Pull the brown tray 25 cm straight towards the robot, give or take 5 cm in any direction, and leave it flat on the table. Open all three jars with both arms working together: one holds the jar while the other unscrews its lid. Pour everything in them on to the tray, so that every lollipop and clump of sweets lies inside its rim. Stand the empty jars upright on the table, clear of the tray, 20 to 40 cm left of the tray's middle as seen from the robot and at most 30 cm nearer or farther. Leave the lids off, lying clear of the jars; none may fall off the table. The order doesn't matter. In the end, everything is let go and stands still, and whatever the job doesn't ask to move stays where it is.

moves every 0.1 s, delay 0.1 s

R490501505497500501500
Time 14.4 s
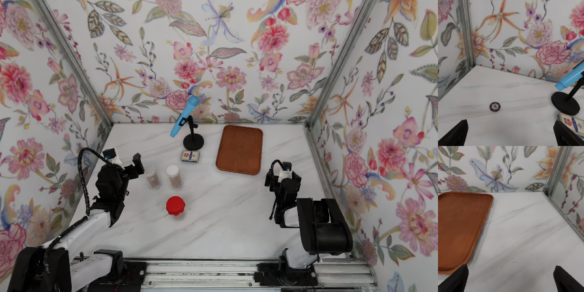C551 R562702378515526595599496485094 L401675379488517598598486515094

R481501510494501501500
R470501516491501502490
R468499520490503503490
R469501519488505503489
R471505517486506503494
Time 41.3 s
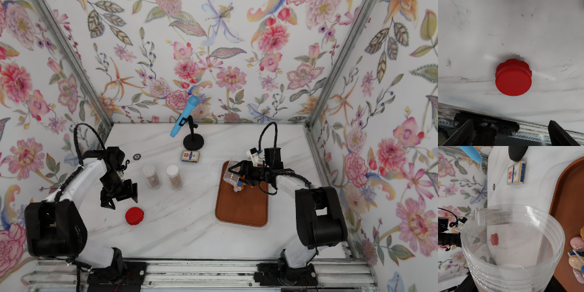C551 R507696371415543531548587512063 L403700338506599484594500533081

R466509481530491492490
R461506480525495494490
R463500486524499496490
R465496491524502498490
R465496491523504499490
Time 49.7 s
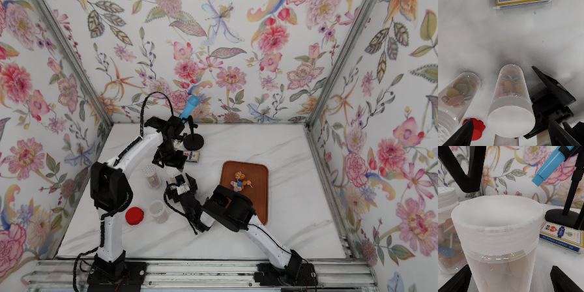C551 R445713377453504588588501547087 L445694376501600500597500477081

R496508498500497497500 L499511498
R496507497500497497500 L499510497
R496505497500497497492 L499510497497500501492
R496504497500497498492 L498509497497500501492
R497504497500497498484 L499508497497500501484
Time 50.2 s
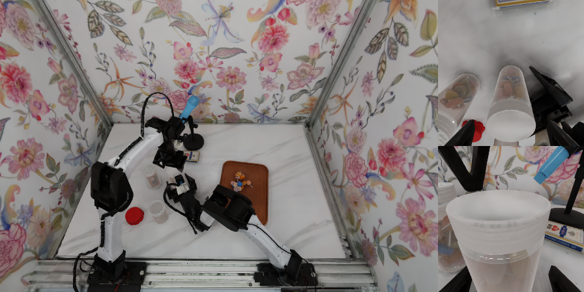C551 R444715377452505588588500548082 L445695376500600500597500477076

R498503498500498498484 L499505498498500500484
R499502499500499499484 L500502498499500500484
R500501499500500500484 L500500499500500500484
R500501500500500500484 L501499499500500499484
R500500500500500500484 L500499500500500500484
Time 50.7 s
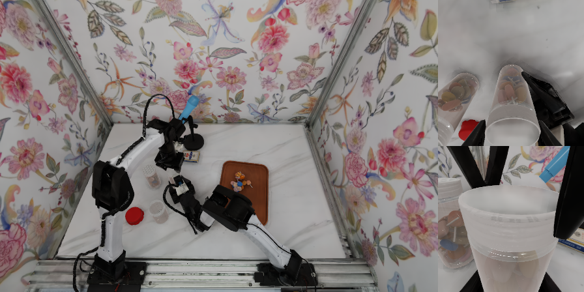C551 R443715376450505586586499550054 L444697375499600498597500477055

R501500500500501500484 L500499500500500500492
R501500500500501500492 L501499499500500499492
R501500500500500500492 L500499500500500499492
R501500500500500500492 L500499500500481500490
L501499499500462500490
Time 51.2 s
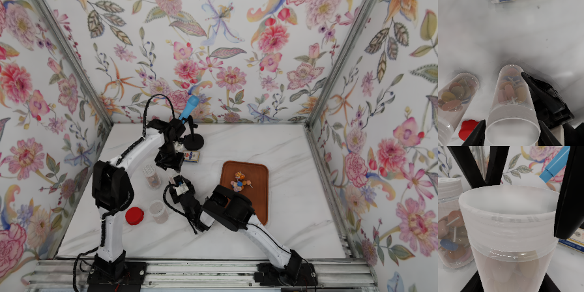C551 R443715376450505586586499550054 L444697375499600498598500478055

L501499499500446500490
L500499500500436500490
L500499500500432500490
L501499499500430500490
L501499499500429499490
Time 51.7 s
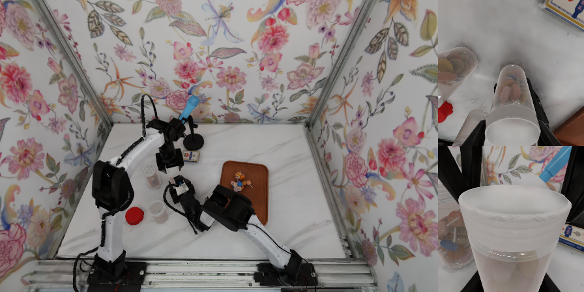C551 R443715376450505586586500550054 L444697375499600498589502545055

L501499499500428499490
L501499500500441499490
L501499500500454499490
L502496500500471499490
L502493500500482499490
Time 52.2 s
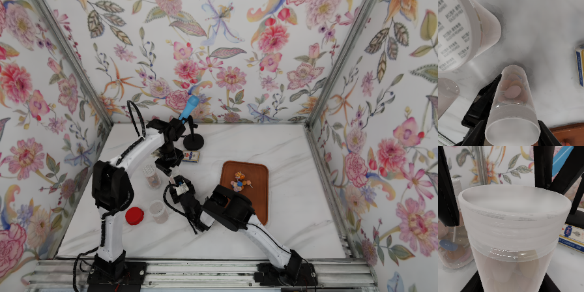C551 R443715377450505586587499550054 L444697375499600498548503588055

L502490500501490499490
L502487501501494499490
L502487501501496499490
L502486501501497499490
L502487501
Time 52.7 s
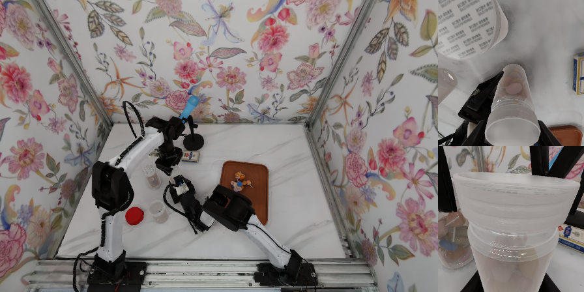C551 R444715377450505586587499550054 L444694375499600498538502592055

L501487501
L499490498
L499494496497498500490
L499498495497498501490
L499499496497498500490
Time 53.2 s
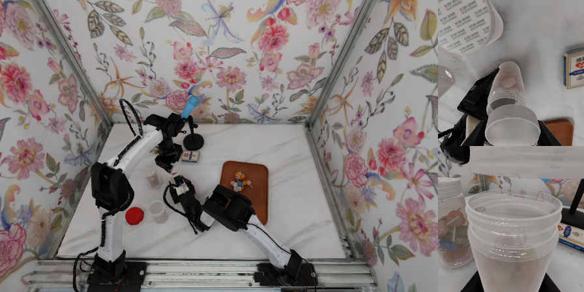C551 R444715377450505586587499550054 L445691377500600501538499592055

L499499496
L499498497
L500498497
L500499498
hold
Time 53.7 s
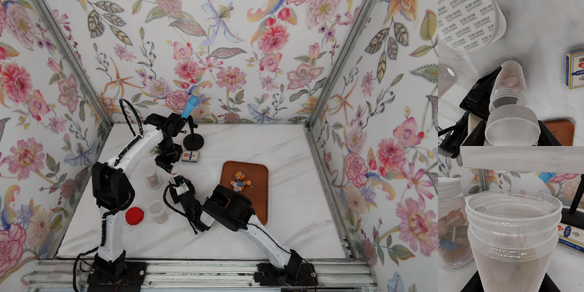C551 R444715377450505586587499550054 L445691376500600499537501593055

hold
hold
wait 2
L491496506
L482492511502501500490
R502494496 L468492508
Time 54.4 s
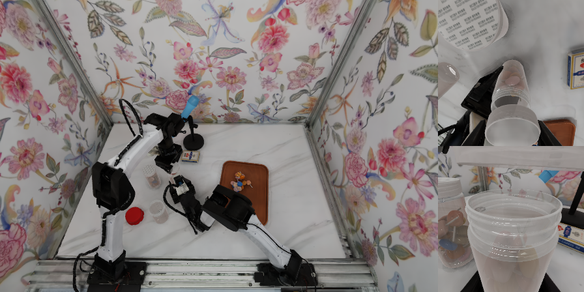C551 R444715377450505586587499550054 L444690376501600498537501593055

R505487491 L457494502501503501490
R513482486495499502490 L453495492500505501490
R520475485492498504490 L454489489502506500490
R526472484488496507490 L456484487505507499490
R528468485486495511490 L458483487506507499490
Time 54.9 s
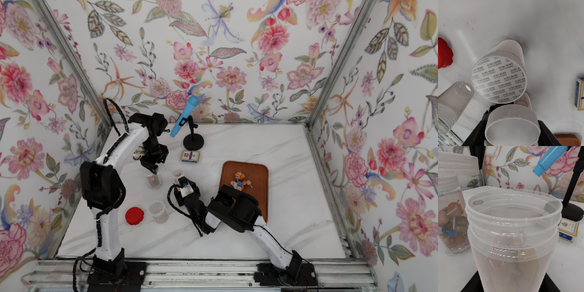C551 R452715370450516585586500551053 L426691374500600493536506593055

R528465486485494514490 L458485485506507499490
R528464488484494516490 L458487486505507500490
R528465488483493517490 L458490485505507500490
R527468486483492516490 L458492485505507500490
R526472484483492516490 L458498486505508500490
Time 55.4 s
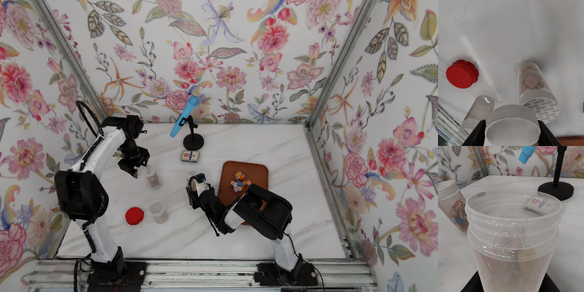C551 R468708364443530576582522553053 L410689367501600494539505592055

R526475483482491515490 L459503488505508501490
R526478482482491515490 L463514492506508501490
R527479482481490514490 L467522495506508501490
R527482481481490514490 L473529501507508501490
R526485479481489514490 L477532506508508502490
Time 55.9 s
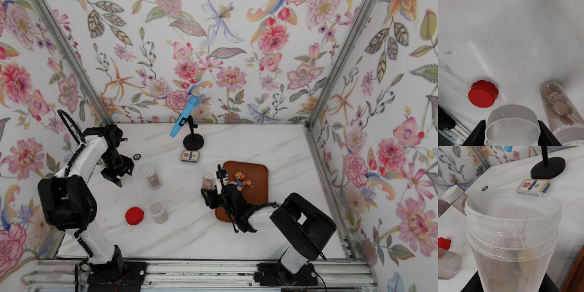C551 R482704358436540565576544548053 L397695361503600492543506590055

R526489477481489513490 L482534510508507502490
R526491476481488513490 L483535512508506502490
R526491476481488513490 L483536514508505502490
R526491476482487514490 L483540513507505502490
R522492477481488514490 L486537511506504502490
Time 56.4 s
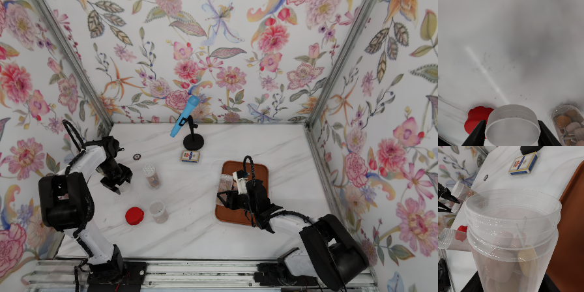C551 R500705351426547548565568534053 L391711361503600494548504588055

R519494477480489515490 L489532511505504502490
R509494481480492515490 L492523511506503503490
R502493486480495515490 L493518509505502503490
R493492493481500514490 L494515506504502502490
R489493500481504514490 L494513505503502502490
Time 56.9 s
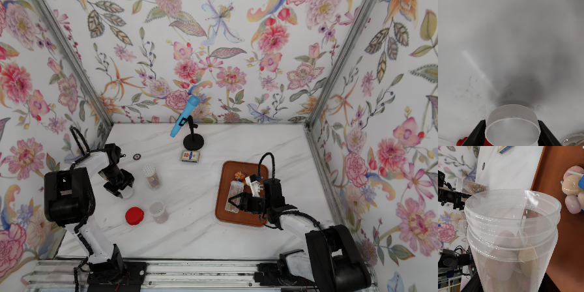C551 R507708344419548533554584511053 L390721363503600497550502587055

R488493506481507513490 L494510504503501502490
R487492510482509513490 L494507502502501502490
R486490511484509513490 L494505502502501502521
R486489513485509513490 L495504501502501502521
R488486515487509512490 L495503500501501502514
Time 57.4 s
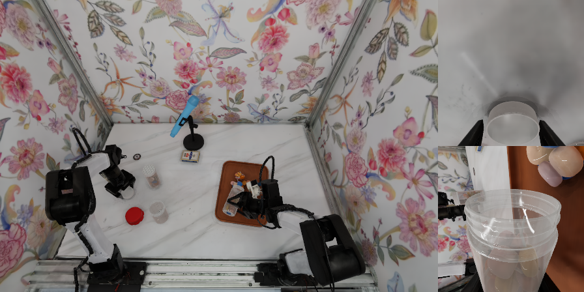C551 R505711344418549530544587480053 L389723363503600498550501587067

R489484516488508511490 L495502500
R490481517490507510490 L495494500
R490479519492507510490 L495488500
R490477521493507510490 L496478501
R490476520493506509490 L496469501
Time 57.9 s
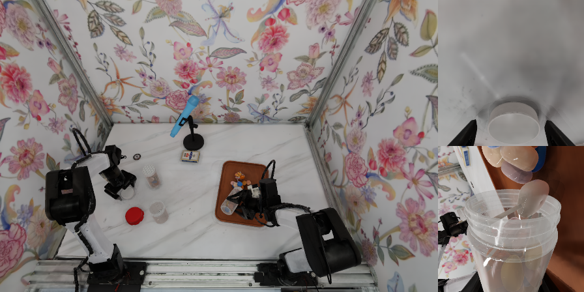C551 R504712345418548529532583454053 L389723363503600497551501586074

R491475521494506509490 L496458502
R491474521494505509490 L497451500
R492476519493505508490 L497449499
R493477518492505508490 L497451497
R494476518491505508490 L498466494
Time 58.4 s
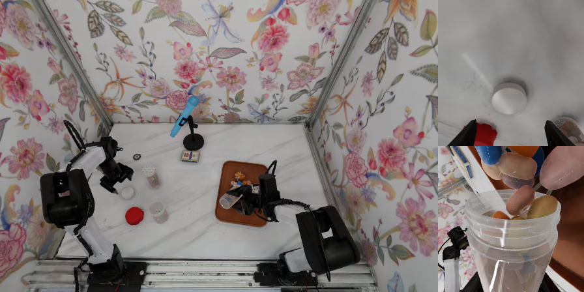C551 R503709349417547531521576439053 L389710365502600499551500586074

R495476518490506509490 L498478493
R496473519488507509490 L498486493
R498471520486508510490 L498487496
R499469521485508510490 L497487499
R499471519487507510490 L497488500503500502500
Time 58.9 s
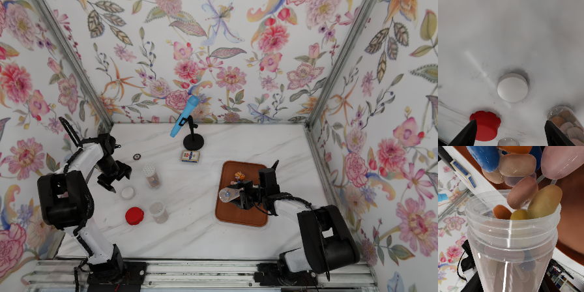C551 R503704353417547530508564423053 L389706364503600496551502586074

R499473517489506509490 L497488501503500502500
R498479512493504507490 L497491501503500501500
R498481512495503506490 L498496501
R498480512496502505490
R498478514496503506490
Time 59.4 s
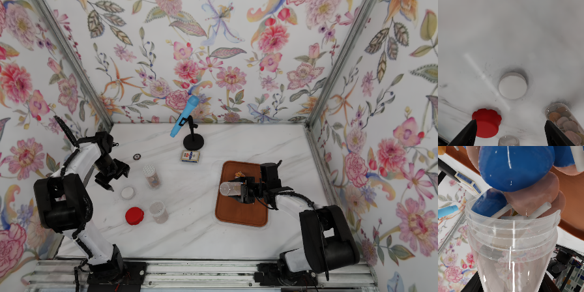C551 R504701356417546530497551414053 L388703364501600499551500586074

R499477515496503506490
R499480513495503505490
R498483511498501504490
R497485510500500504490
R497487508502499503490
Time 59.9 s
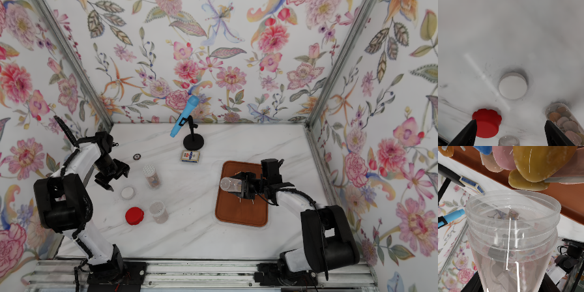C551 R504697358416546530491543410053 L388703364501600499551500586074

R498488508503499503490
R498487508504499502490
R498486509504499502490
R497488508504499502490
R498491505503499502490
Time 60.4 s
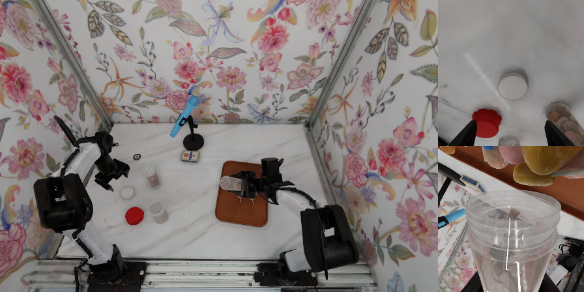C551 R504696359416545530490543410053 L388703364501600499551500586074

R499497502
hold
hold
hold
hold
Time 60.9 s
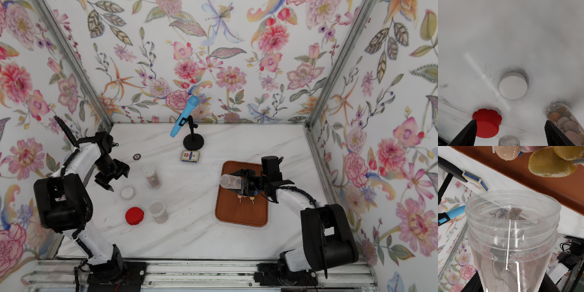C551 R504694360415543530490544411053 L388703364501600499551500586074

hold
hold
hold
R500500500520490492490
R500500500540480485490
